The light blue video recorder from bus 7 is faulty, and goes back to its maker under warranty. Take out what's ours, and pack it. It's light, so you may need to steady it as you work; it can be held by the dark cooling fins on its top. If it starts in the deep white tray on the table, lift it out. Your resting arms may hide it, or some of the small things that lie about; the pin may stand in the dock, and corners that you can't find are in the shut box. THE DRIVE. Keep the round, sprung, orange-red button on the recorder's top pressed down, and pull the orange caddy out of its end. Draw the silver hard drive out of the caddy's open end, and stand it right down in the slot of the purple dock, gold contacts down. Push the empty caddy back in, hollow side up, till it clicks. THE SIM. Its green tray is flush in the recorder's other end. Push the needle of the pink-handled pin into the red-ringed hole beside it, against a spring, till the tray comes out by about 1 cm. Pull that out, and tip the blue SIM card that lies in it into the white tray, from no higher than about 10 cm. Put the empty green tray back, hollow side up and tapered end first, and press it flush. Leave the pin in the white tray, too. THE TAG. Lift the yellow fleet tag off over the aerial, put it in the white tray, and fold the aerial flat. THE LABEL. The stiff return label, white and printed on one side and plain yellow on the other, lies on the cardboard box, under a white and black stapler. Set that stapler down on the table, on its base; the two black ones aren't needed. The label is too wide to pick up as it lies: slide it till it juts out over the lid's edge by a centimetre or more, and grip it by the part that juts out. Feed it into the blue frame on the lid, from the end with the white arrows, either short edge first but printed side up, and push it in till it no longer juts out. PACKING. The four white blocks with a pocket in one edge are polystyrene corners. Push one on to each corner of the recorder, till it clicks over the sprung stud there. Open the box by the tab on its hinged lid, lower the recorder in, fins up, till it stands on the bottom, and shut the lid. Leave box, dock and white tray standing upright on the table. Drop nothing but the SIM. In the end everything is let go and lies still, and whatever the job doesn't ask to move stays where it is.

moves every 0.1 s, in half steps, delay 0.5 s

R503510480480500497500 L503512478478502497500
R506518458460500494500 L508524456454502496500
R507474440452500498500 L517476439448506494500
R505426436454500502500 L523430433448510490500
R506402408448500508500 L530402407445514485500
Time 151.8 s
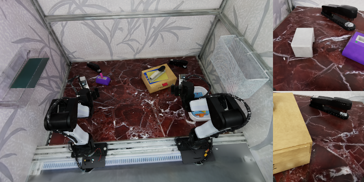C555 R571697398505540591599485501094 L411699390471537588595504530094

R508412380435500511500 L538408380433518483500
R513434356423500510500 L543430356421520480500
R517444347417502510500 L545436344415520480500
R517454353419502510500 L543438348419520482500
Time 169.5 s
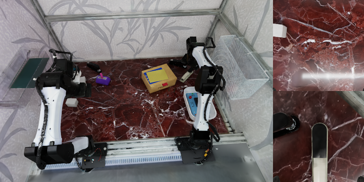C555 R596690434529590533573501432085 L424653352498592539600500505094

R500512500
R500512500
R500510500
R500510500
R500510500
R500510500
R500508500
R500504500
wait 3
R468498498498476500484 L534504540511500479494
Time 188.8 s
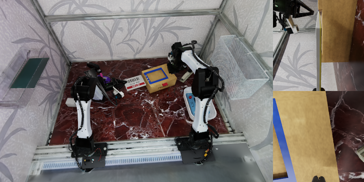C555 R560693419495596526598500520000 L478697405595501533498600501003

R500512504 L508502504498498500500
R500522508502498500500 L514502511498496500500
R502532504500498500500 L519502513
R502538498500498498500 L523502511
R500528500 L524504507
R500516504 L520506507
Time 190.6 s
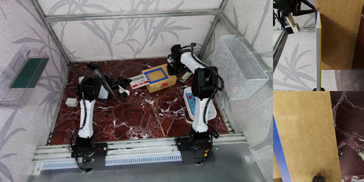C555 R560697419495597525598500520000 L488699410594500534499600502003

R500512500 L553500523496498500500
R502512500 L549498520498500500500
R502512500 L531498512
R502512500 L516498507
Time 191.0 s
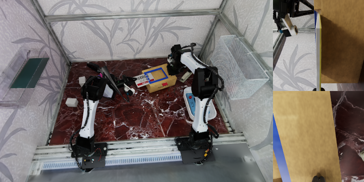C555 R560697419495597525598500520000 L498699414594500535500600501003

R502512500 L506500502
R502512500
R502512500
R500512500
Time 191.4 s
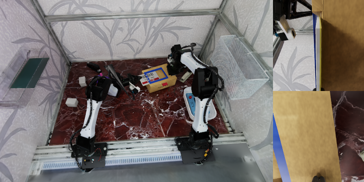C555 R560697419495597526598500520000 L506699417594500534500600501003

R500512500
R502512500
R502512500
R502512500
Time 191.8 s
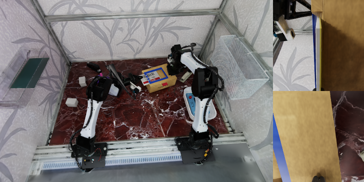C555 R560697419495597526598500520000 L506699417594500535500600501003

R502512500 L500500500498500500518
R502512500 L500500500498500500518
R502512500 L500498500500500500511
R500512500
R500512500
R502512500
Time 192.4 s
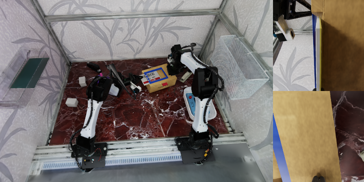C555 R560697419495597526598500520000 L507699417594500535500600501009

R502512500 L502494496502502498500
R502512500 L502490492504504498500
R502512500 L477498487500504500500
R502512500 L451506482496502500500
R502512500 L439508481476498503500
R500512500 L435504487458494502500
R502512500 L460458500440490499493
R502512500 L486422509426488496493
R502512500 L502420506414484494492
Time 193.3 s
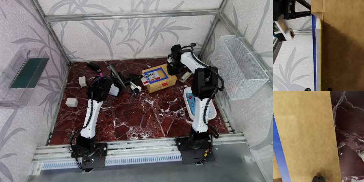C555 R560697419495597526598500520000 L506700416594501534499600499020

R502512500 L504438506406480496500
R500512500 L506480500398476497500
R502512500 L502514490390474499500
R502512500 L497532480390470501500
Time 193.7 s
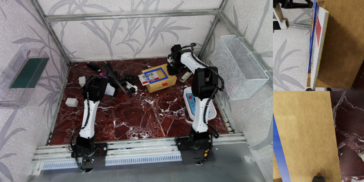C555 R560697419495597526598500520000 L498698417592510538500597476014

R502512500 L493528474394468501500
R500512500 L491518470402466503492
R500512500 L490510465410466504492
R502512500 L488506463422466504500
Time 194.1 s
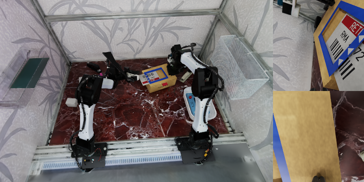C555 R560697419495597526598500520000 L500690419589524540507578437009

R502512500 L488506461430468505500
R502512500 L488504465444474505500
R502512500 L489498469456478504500
R502512500 L497486480472484503500
